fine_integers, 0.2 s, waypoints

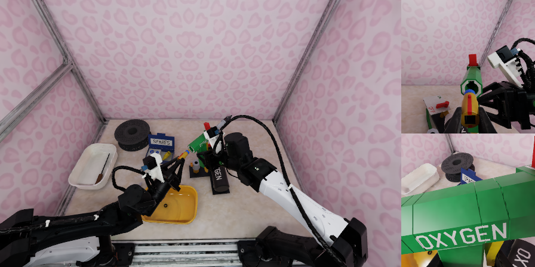R 296 -67 260, 59 64 -50, 64 -74 -19, 45. L 232 22 304, 82 -55 19, -57 -73 37, 19. Camera -105 -28 828, 66 -4 -75, -2 -100 3
29625,-6678,26047,-22503,-6962,-11818,4517,23199,2209,30428,16310,-1630,17501,1894

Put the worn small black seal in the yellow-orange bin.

29631,-6674,26060,-22498,-6961,-11825,0,23063,2252,30435,16133,-1681,17512,0
